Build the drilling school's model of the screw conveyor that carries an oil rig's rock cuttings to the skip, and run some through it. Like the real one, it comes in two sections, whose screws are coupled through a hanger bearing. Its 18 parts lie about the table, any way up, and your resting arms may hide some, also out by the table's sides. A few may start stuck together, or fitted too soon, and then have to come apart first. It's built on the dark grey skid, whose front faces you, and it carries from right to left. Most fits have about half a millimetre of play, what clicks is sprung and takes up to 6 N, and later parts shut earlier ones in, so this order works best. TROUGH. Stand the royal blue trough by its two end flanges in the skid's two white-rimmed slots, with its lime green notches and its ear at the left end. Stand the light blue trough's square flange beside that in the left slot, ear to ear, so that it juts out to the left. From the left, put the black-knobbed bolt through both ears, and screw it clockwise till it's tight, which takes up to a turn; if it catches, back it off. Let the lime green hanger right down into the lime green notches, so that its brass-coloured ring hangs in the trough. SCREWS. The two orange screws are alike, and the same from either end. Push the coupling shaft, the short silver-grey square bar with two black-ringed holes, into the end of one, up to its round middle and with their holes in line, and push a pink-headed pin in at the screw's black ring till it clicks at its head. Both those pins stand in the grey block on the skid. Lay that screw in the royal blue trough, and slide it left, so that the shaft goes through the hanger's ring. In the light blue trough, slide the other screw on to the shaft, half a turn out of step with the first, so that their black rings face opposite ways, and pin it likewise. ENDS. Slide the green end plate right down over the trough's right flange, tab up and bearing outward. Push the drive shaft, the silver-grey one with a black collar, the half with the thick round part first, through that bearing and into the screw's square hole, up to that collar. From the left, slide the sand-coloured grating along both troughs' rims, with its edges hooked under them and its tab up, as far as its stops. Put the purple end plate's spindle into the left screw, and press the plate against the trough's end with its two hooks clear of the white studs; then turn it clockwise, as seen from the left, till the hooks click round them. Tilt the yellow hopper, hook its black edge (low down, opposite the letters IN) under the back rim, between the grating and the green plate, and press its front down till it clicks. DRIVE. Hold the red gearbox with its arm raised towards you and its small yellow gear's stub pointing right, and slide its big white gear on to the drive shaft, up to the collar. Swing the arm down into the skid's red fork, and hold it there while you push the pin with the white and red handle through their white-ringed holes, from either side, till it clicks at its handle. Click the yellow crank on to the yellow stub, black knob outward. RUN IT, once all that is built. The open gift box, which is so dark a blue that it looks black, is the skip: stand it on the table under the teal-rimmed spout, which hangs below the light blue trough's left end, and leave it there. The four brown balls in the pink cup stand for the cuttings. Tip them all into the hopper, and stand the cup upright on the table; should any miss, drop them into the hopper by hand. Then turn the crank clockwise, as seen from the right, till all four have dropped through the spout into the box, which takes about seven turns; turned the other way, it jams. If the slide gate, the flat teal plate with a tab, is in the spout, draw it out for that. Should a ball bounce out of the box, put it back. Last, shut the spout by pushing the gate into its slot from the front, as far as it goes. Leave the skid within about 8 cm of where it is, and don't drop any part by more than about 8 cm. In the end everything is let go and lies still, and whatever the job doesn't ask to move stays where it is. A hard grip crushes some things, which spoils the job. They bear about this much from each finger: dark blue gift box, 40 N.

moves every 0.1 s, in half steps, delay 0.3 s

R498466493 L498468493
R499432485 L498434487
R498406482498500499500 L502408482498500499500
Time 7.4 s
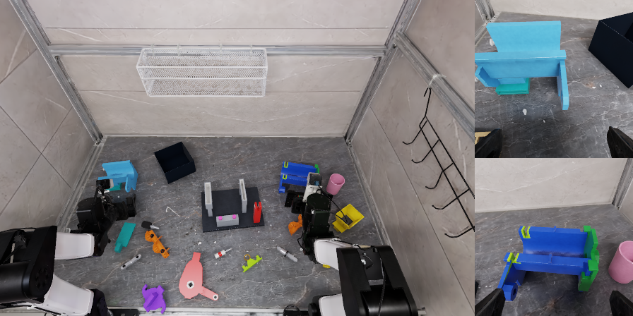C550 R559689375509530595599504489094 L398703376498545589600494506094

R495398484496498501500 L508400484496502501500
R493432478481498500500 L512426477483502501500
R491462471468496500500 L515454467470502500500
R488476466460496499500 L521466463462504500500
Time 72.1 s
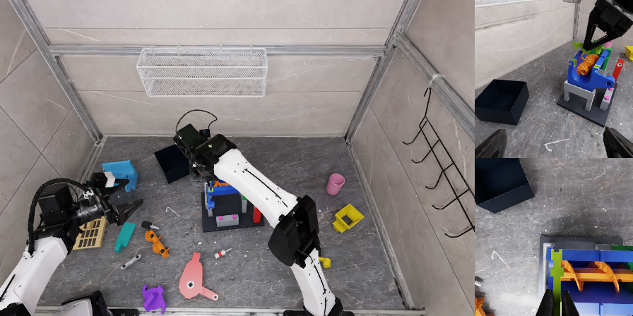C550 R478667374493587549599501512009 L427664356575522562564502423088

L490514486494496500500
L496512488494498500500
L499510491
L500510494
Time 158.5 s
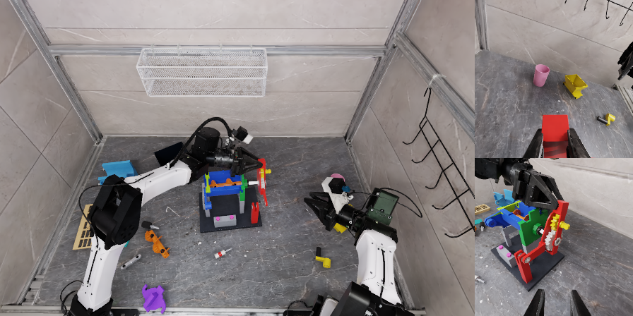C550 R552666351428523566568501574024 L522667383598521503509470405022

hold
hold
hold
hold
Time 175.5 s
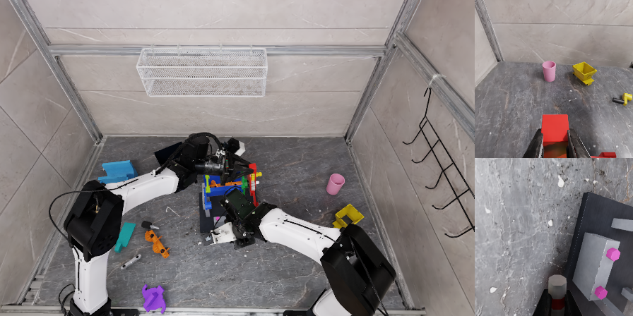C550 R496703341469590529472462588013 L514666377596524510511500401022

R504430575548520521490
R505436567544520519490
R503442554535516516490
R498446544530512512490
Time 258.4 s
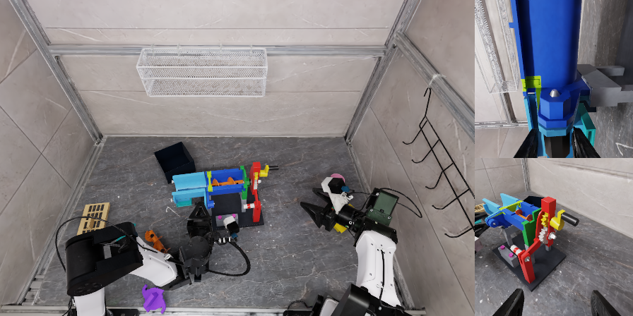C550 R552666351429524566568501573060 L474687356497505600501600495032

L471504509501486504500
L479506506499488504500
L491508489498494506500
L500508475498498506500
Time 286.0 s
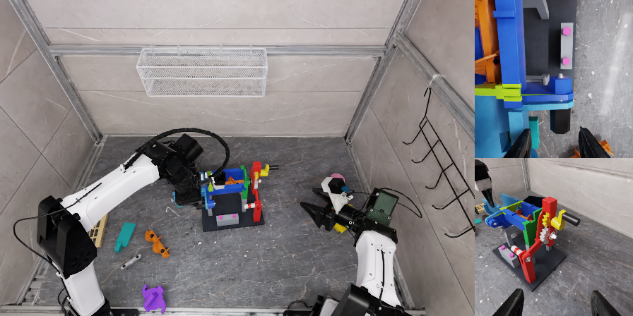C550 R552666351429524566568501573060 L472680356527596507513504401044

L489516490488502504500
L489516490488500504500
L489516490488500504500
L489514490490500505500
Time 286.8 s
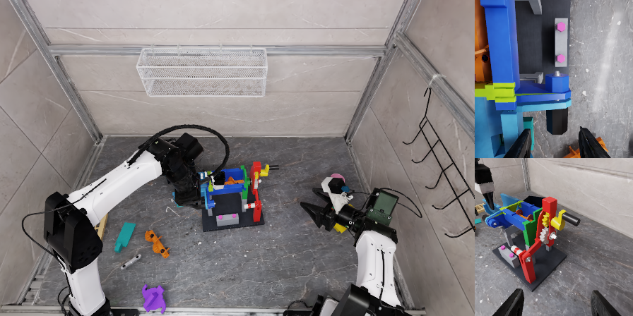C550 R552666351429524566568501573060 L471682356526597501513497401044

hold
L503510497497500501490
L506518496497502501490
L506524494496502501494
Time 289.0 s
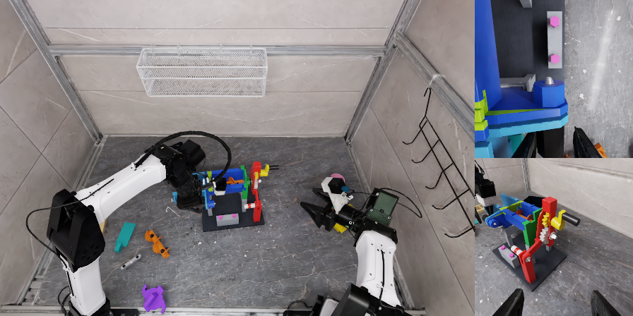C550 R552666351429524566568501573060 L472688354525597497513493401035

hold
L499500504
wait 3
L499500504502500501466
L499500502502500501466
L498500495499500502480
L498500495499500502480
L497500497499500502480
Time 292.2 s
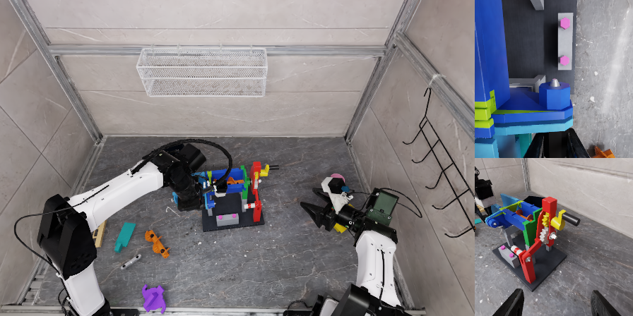C550 R552666351429524566568501573060 L472688355524597510513507401021

L505486523540496501490
L505486523540496501490
L505484523540496501490
L506482521540496499490
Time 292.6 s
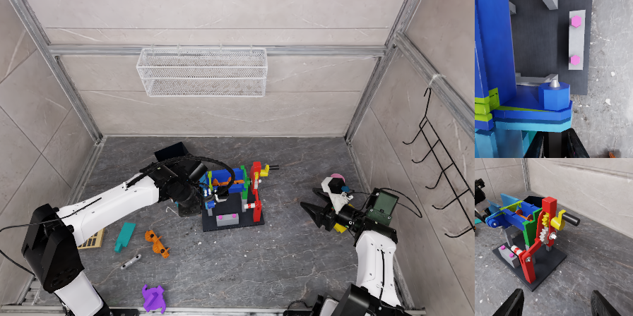C550 R552666351429524566568501573060 L472688356521594528512526404021

L506482521540496499490
L507480522541498497490
L508478520541498497490
L508478520541498497490
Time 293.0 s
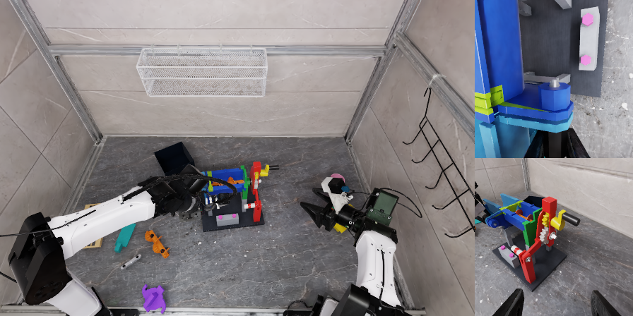C550 R552666351429524566568501573060 L472688356519589542511541409021

L508476520542498500490
L508474520542500500490
L509474518542500500490
L509472518543500498490
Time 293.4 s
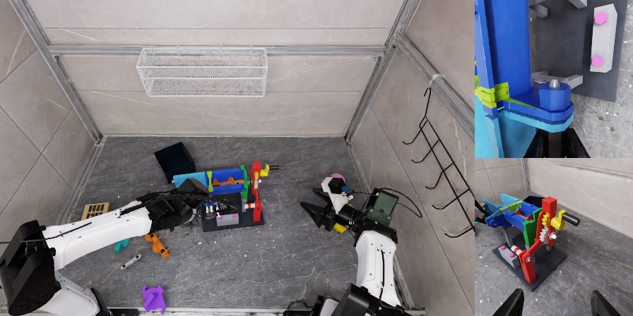C550 R552666351429524566568501573060 L472688356517580558511557418021

L511470518543500498490
L511468518541500497490
L511466517541502497490
L512468515541502497490
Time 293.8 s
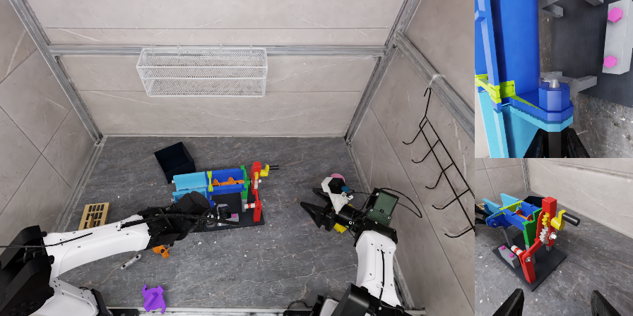C550 R552666351429524566568501573060 L472688357515566574509573432021

L510466514541502497490
L511466512539502498490
L511466512539502498490
L511466510539500498490
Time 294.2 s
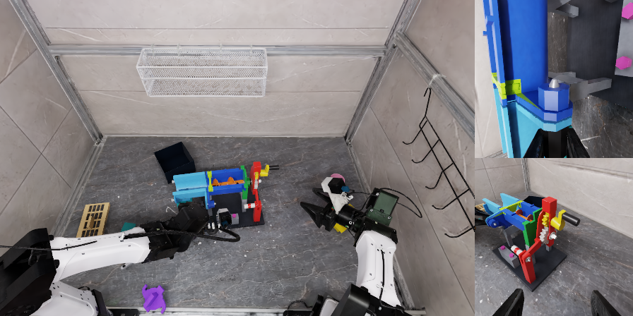C550 R552666351429524566568501573060 L472688357514552584508584446021

L511466510536500500490
L509466510534500499490
L510466508532500498490
L510468508532500498490
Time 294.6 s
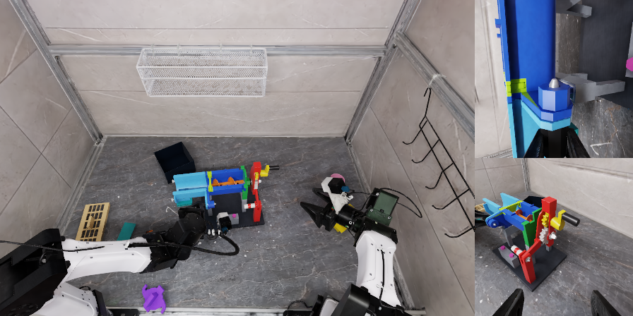C550 R552666351429524566568501573060 L472688357514539591506591460021

L508468507532500498490
L508466507530502498490
L508468507530502498490
L508468507528502497490
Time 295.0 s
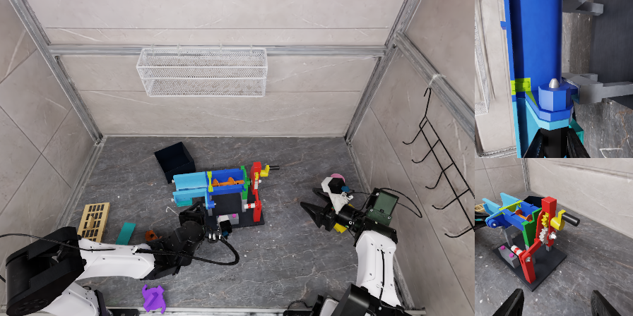C550 R552666351429524566568501573060 L472688357513528595504596471021

L507468504528500497490
L507474504522500497490
L507480504517502499490
L507486504513502500490
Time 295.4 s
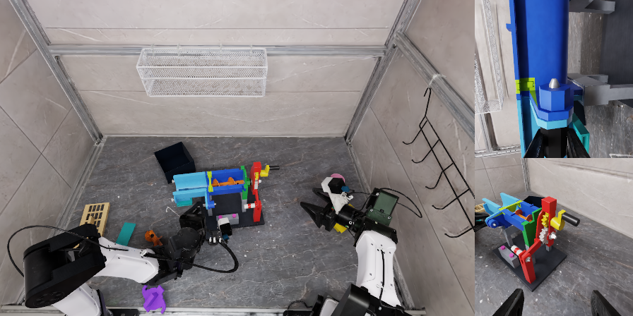C550 R552666351429524566568501573060 L472688357514518598503598482021

L505492504510502501490
L505494504508502501490
L506494502506502500490
L506494502
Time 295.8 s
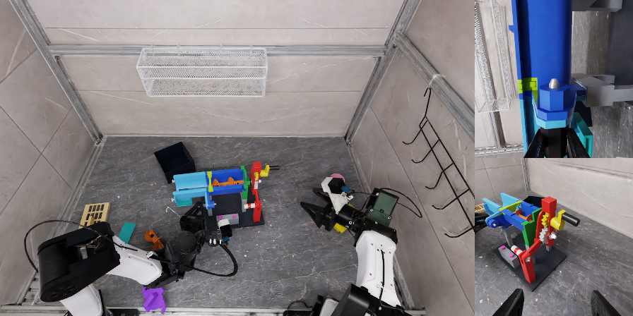C550 R552666351429524566568501573060 L472687357514512598501599488021

L506494502
L506494502
L505494504
L505494504
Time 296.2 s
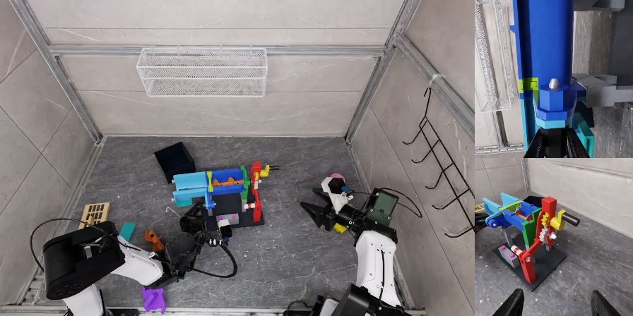C550 R552666351429524566568501573060 L472687357514510599501599490021

L506494502
L506494502
L504496501
L504496501
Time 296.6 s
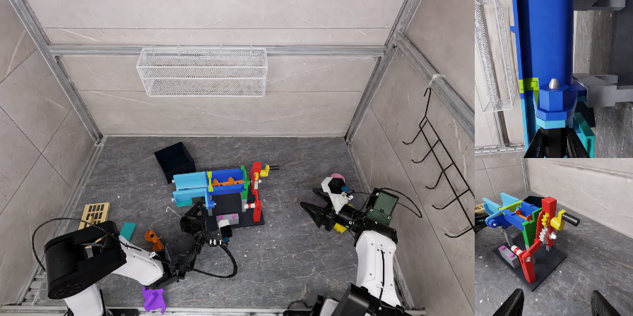C550 R552666351429524566568501573060 L472687357513509599500600491021

L503496503
L504496501
L504496501
L504496501
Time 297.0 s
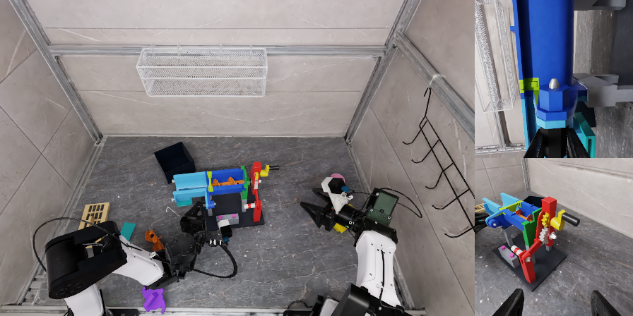C550 R552666351429524566568501573060 L472687357513509599500600491021

L504496501
L504496501
L504496501
L504496501
L502498501
hold
L500498500500500500524
L500500500500500500524
L500500500500500500521
hold
L496500501
L496500501
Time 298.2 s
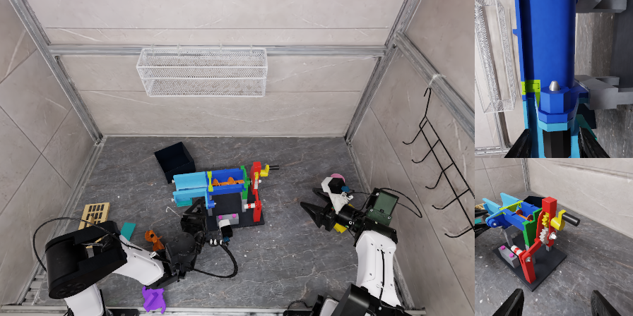C550 R552666351429524566568501573060 L473687358514509599500600491043

L487506500497494501500
L481512500497490503500
L484522471489496507500
L487532445484500509500
L486526449478502507500
L479512469476496502500
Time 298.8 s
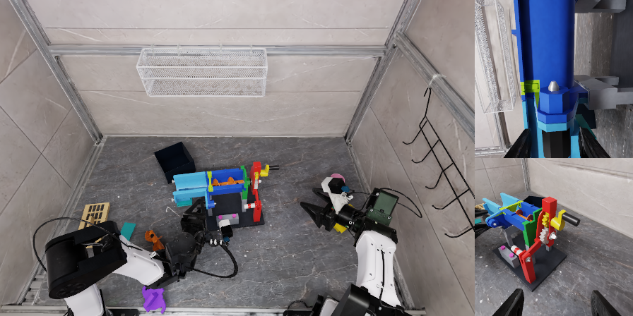C550 R552666351429524566568501573060 L473687357514509599499600491044

L473506493471492499500
L473508497469492498500
L477510499463494498500
L478514497460494499500
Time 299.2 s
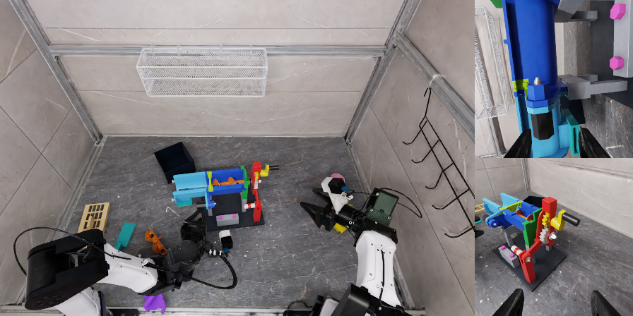C550 R552666351429524566568501573060 L473689350517518597496598482044

L479516495454496499500
L478518490452496498500
L477516488446498498500
L477512486444498498500
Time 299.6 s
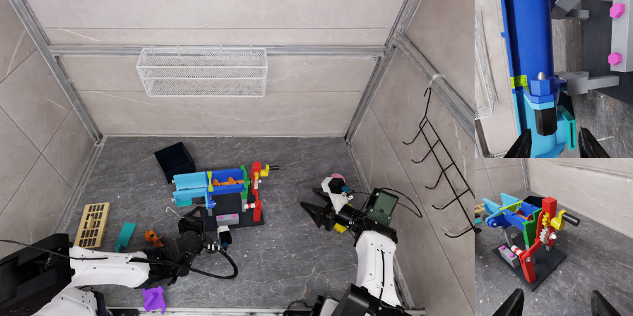C550 R552666351429524566568501573060 L473688350516532593499595467044

L479508487440496496500
L478504484438496496500
L477504481436496497500
L475508479436498497500
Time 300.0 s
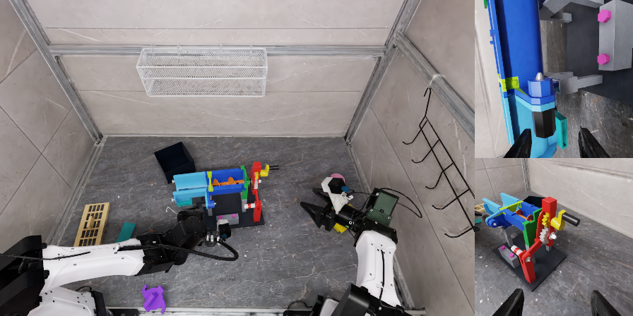C550 R552666351429524566568501573060 L473687350517549585501586450044

L476514477433498498500
L477522475432500500500
L479522476430500501500
L479518474430500499500
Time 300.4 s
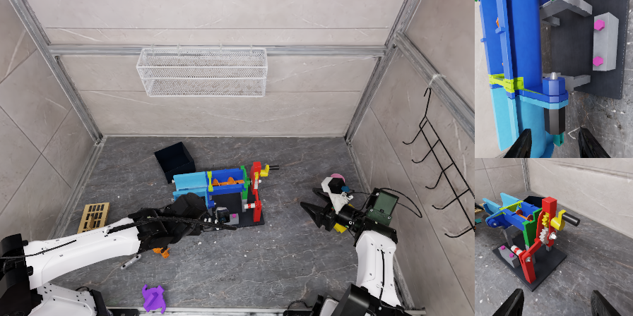C550 R552666351429524566568501573060 L473683352520568570507571430044

L480512472432500500500
L479512469433500498500
L481510476435498499500
L481510481441498499500
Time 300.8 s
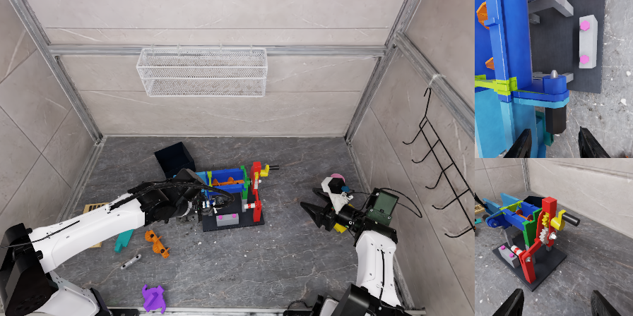C550 R552666351429524566568501573060 L472682353522586546509545411044

L482510479453498501500
L482508473458500500500
L484506473460502501500
L486504485466500499500
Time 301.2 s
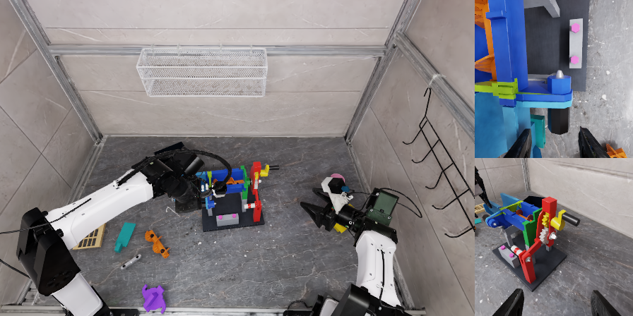C550 R552666351429524566568501573060 L472681355524594526512524404044

L485504489472500501500
L485506489477500500500
L487502489480500502500
L487504487485500501500
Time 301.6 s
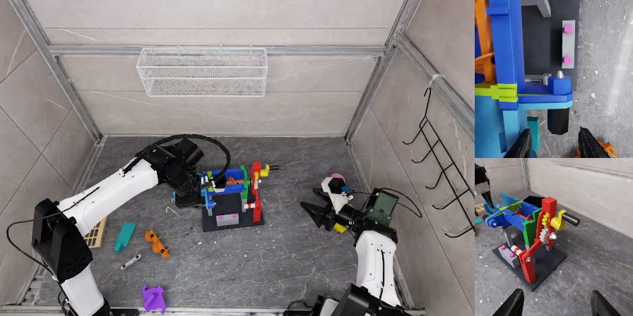C550 R552666351429524566568501573060 L472681356525596512513508401044

L486504487489500502500
L486504487490500503500
L486504487490500503500
L486504487490500503500
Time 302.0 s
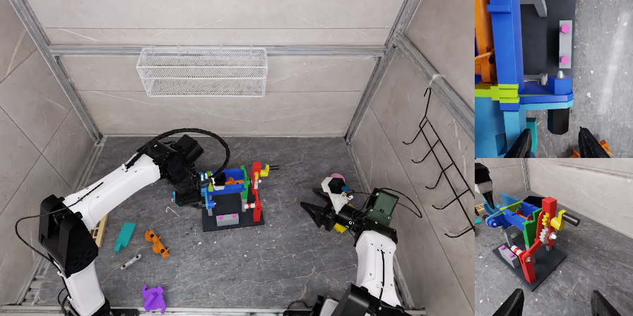C550 R552666351429524566568501573060 L472681356526596507514503401044

L489504490493500502500
L492502491495500502500
L498502495
hold
hold
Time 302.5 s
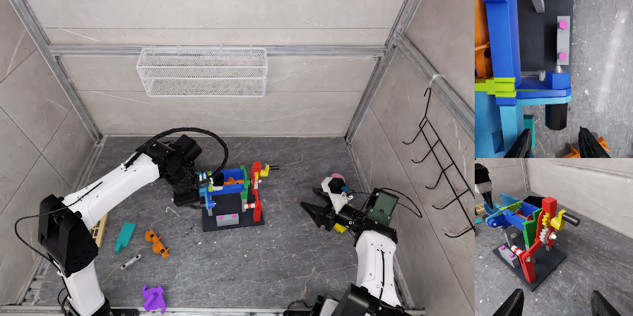C550 R552666351429524566568501573060 L470681355525597504514501401044

hold
hold
hold
L506510500500502500490
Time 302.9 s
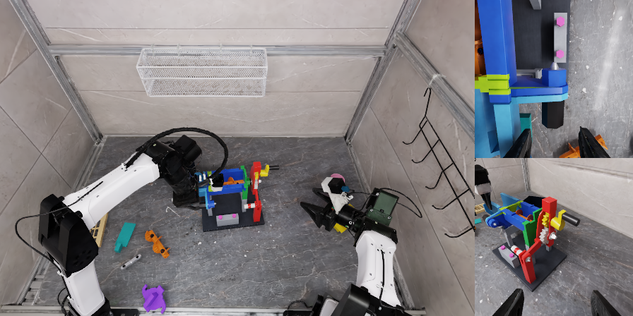C550 R552666351429524566568501573060 L470682355525597503514500401044

L511518499500502500490
L515524501500502500494
L513524498
L511526498
L510528495
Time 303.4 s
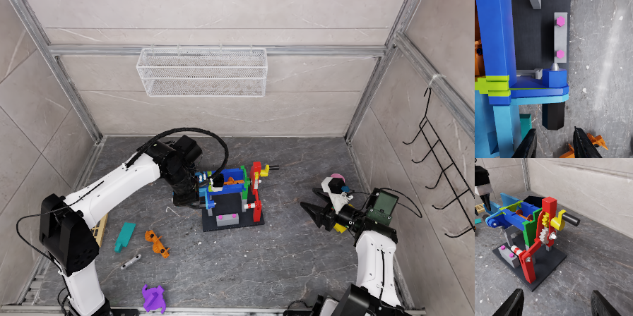C550 R552666351429524566568501573060 L470682355524597503514499401035

L510530495
L512530496
L510526495
L510520495
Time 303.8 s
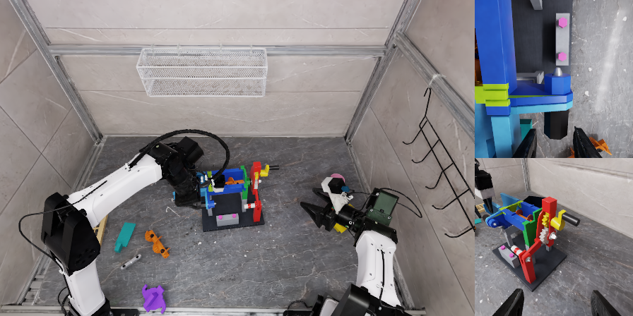C550 R552666351429524566568501573060 L471685356525597503513499401034

L508516496
L506514496
L506514496
L506514496
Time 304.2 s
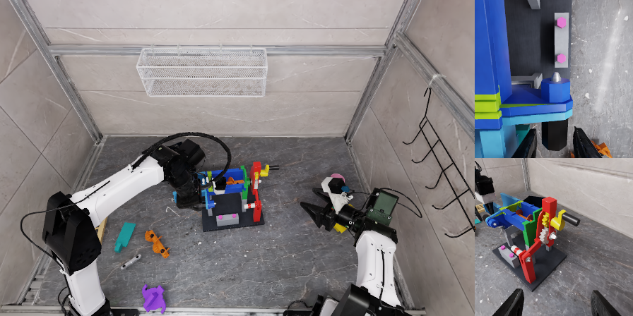C550 R552666351429524566568501573060 L472686355525597502513499401034

L505510498
L503504499
hold
hold
